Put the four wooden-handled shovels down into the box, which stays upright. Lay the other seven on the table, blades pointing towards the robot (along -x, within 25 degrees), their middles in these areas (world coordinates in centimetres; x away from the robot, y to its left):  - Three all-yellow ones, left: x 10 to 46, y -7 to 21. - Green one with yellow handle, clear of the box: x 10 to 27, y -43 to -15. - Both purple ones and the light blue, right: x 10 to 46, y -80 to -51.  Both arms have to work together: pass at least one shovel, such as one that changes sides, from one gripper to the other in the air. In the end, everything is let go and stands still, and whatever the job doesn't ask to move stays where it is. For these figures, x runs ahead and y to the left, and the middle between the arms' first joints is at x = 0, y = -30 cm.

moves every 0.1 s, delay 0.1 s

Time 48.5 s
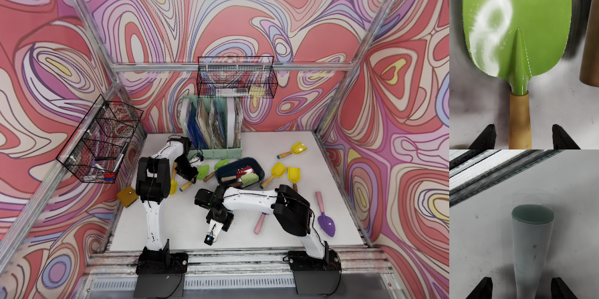C550 R494714316496599487409501541049 L455713374513598485578481441049

R496516502 L496513499498500503500
R497515501 L496511498497500503500
R499514501499502498500 L496509498497500503500
R499514501499502498500 L496509498497500503500
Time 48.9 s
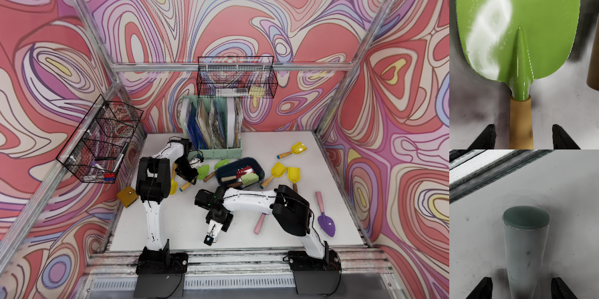C550 R493715317494599488409499541049 L455714374513598486578481441049

R500513500499502497500 L496509498497500503500
R499513500499502498500 L497507499498500503500
R499511500499502498500 L498504500
R498505501
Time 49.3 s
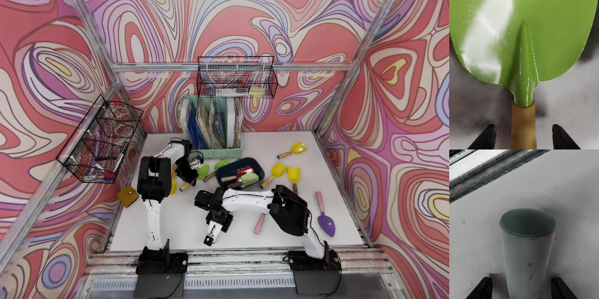C550 R493717316496599487409501542049 L454717373511598483578481441049

R498501501 L499499501
hold
hold
hold
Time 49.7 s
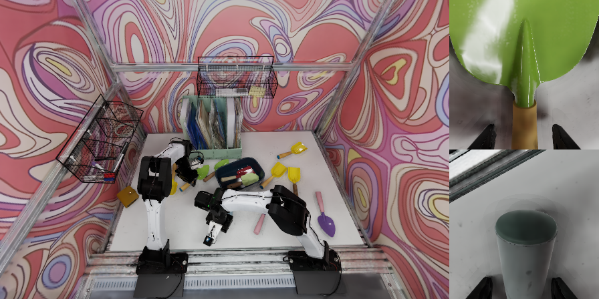C550 R493718316496599487410502543049 L454717373510598483578482441049

hold
hold
hold
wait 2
R501500500500500500460
